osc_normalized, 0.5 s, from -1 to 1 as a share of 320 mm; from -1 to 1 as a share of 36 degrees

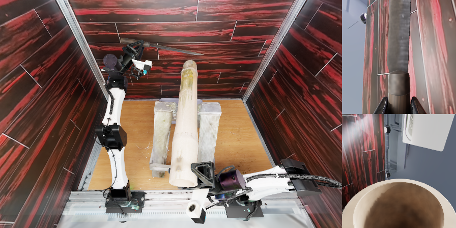R 10 28 463, 7 67 74, -7 -74 67, 76. L 575 196 562, 65 -64 41, 57 5 -82, 25. Camera -118 58 878, 63 0 -78, -1 -100 -1

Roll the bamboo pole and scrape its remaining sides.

[0.000, 0.000, 0.000, 0.000, 0.000, 0.000, 0.21, -0.001, 0.000, 0.000, 0.000, 0.000, 0.000, 1.00]
